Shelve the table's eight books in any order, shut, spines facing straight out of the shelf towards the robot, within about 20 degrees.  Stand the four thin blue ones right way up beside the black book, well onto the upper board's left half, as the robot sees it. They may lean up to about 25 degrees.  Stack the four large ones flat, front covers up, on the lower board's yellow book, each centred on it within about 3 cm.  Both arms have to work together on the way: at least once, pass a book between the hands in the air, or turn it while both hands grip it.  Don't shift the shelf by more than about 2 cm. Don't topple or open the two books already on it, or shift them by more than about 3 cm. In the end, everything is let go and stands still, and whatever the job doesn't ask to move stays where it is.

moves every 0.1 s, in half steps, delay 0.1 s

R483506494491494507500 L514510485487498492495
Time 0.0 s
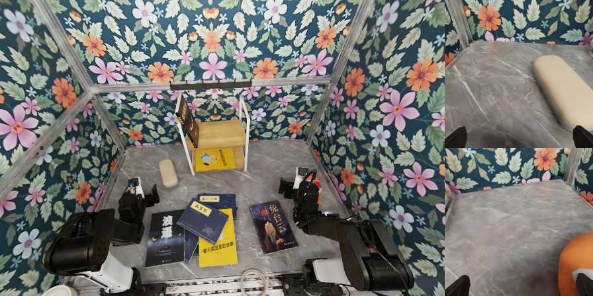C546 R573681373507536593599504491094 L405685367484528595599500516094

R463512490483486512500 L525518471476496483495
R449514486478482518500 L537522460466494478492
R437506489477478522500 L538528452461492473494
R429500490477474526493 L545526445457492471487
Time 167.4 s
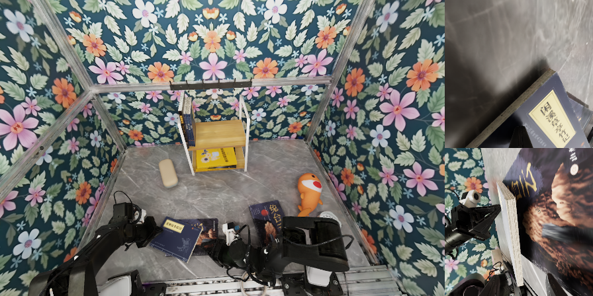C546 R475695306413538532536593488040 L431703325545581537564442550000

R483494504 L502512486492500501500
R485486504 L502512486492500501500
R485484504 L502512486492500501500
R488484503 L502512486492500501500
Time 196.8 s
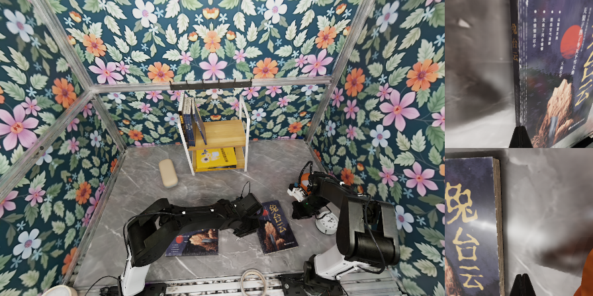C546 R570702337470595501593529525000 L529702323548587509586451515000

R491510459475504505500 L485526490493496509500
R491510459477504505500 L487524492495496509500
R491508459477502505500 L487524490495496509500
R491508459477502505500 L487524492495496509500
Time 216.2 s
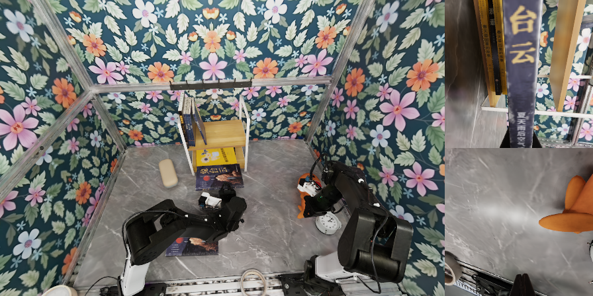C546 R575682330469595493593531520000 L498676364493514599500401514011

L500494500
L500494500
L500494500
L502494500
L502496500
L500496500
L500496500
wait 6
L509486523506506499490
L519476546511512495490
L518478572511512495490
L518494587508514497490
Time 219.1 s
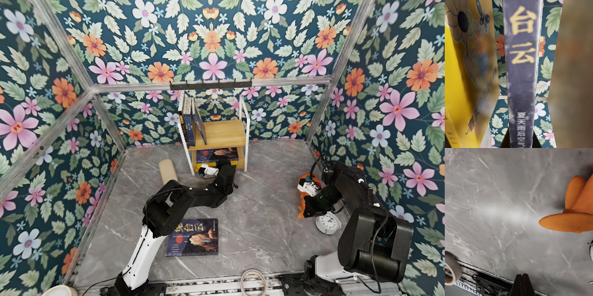C546 R575682330469595493593531520000 L495674403493509599498400509011

L515532530500510502490
L517530524502510502490
L517526524504510500490
L516530518500510500490
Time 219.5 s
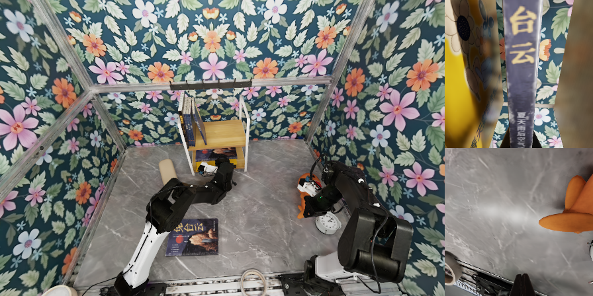C546 R575682330469595493593531520000 L494677408493510599498400510011

L515534510496510502490
L514534502484508500514
L515536496474508499500
L513536491466508496513
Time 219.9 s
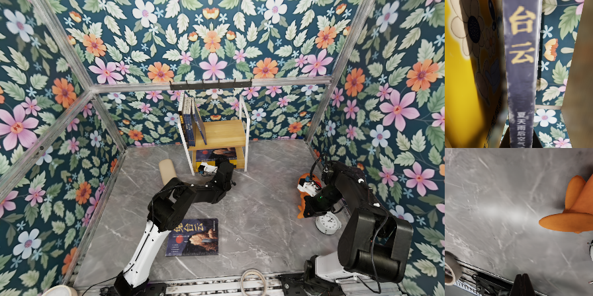C546 R575682330469595493593531520000 L494681409493513599500401513018

L512532487460508495500
L510516487462510496506
L510512485464514496506
L510516485466518496508
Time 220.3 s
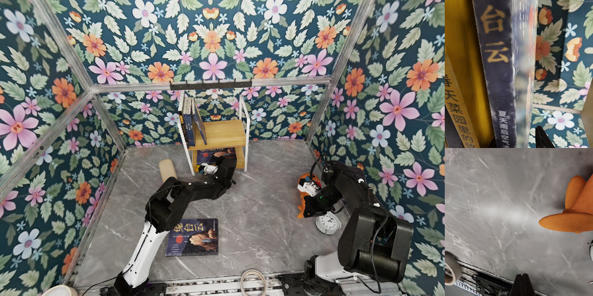C546 R575682330469595493593531520000 L494684408495528596499404528029

L512522483466518498505
L506514485466516498500
L498506484468512498500
L509512455476512499500
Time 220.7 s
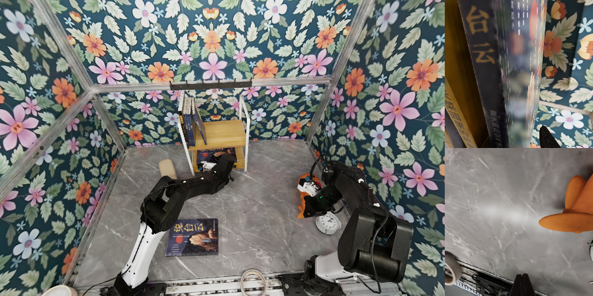C546 R575682330469595493593531520000 L494684408499539592500408539035

L520516428484512500500
L527522419490512499500
L529512407496510500500
L523494408504506498500
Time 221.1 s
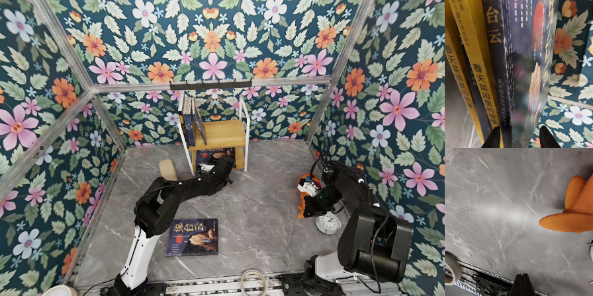C546 R575682330469595493593531520000 L494684402501545589502411545035

L509484417508502499500
L497440439515496496500
L487406456521492494500
L485426472515492494500
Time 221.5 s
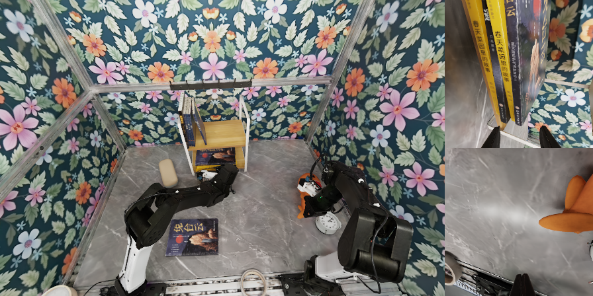C546 R575682330469595493593531520000 L497678389504541591503409541035

L488462481508496497500
L496510485
L500540486493502507500
L502542486491502507500
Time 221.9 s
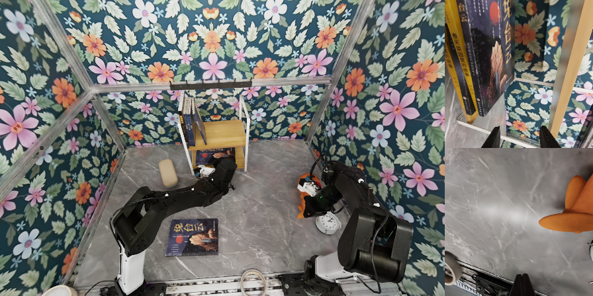C546 R575682330469595493593531520000 L495666388503533595497406533035

L502542486493502507500
L503536488493502507500
L503528492493502505500
L502518498
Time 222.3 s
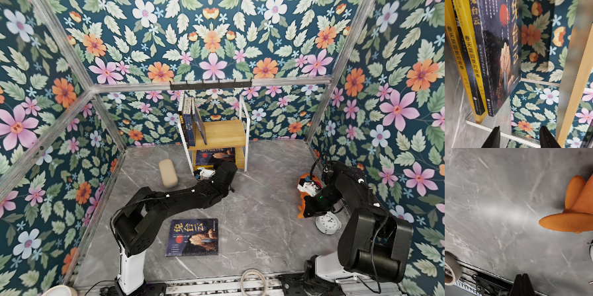C546 R575682330469595493593531520000 L495668386502534594499406534035

L500516500
L500516500
L500516500
L500514500
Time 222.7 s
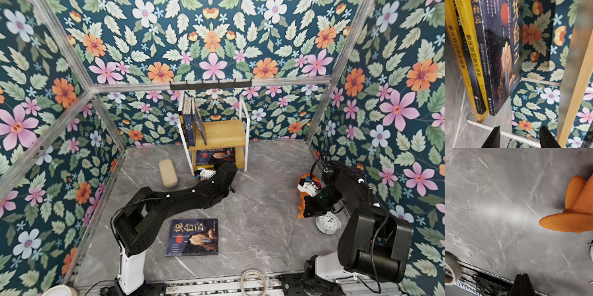C546 R575682330469595493593531520000 L495669386502535594499406535035

L500508500
hold
hold
hold
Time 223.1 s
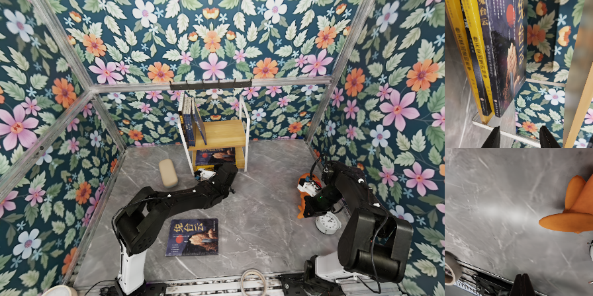C546 R575682330469595493593531520000 L495671386502536593500407536035

hold
L501496494502508504500
L502496486503514512500
L500496478504520519500
L501480476508524521500
L502466468511530523500
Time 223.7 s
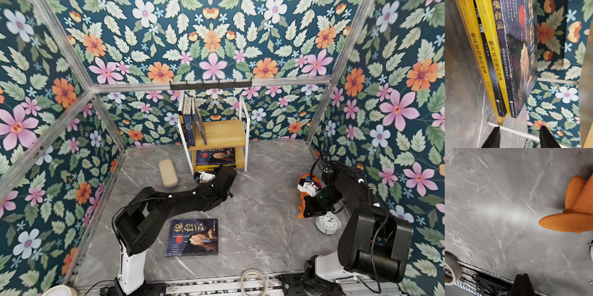C546 R575682330469595493593531520000 L494677384503540592510409540035

L500454462513536526500
L499454456513538528500
L499460452513540532500
L501466452512542534494
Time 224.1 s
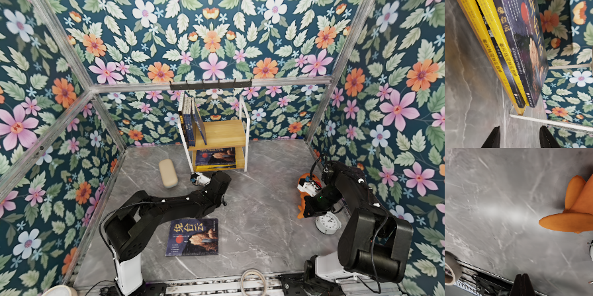C546 R575682330469595493593531520000 L491678377510542590530412538035

L500472450512542534494
L500476450510542535495
L500478450510542535500
L501478456509538531500
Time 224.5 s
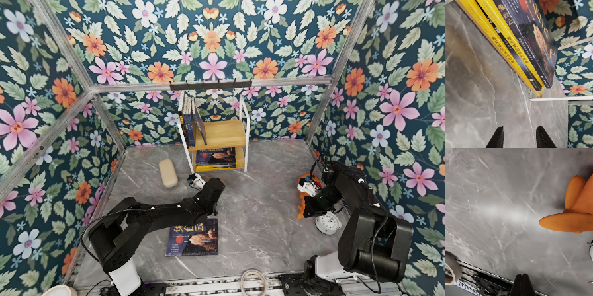C546 R575682330469595493593531520000 L489680369519546587552421531029

L500482462507534527500
L498486466503528525500
L496492465501526524500
L493496457503530528500
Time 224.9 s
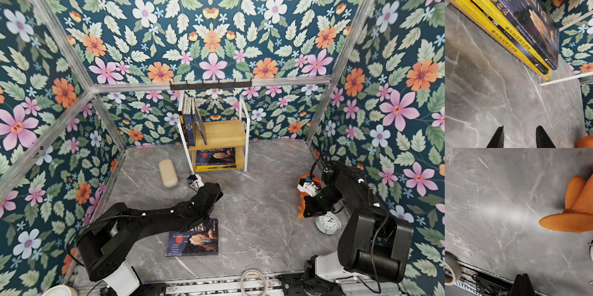C546 R575682330469595493593531520000 L487681363524549584567429522029

L490498449502536534500
L488500442502540536495
L488496442504542539495
L488498442504542539500
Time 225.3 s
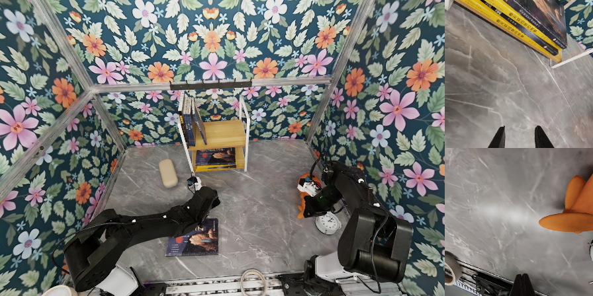C546 R575682330469595493593531520000 L485683356528555579580441513025

L486502442503544541500
L486504442503544541500
L484506442501544540500
L485508440501544540495
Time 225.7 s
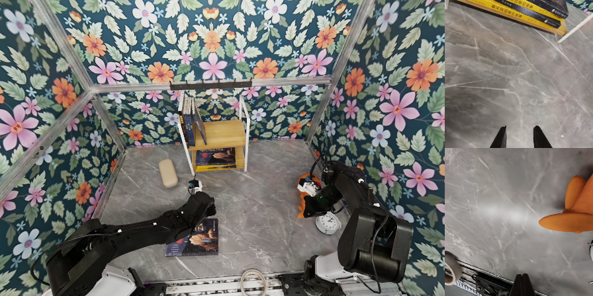C546 R575682330469595493593531520000 L482685348531561573590457497024

L485508440501542540495
L483510440501542540495
L483510440501542540500
R473506507502500504500 L482508450502536534500
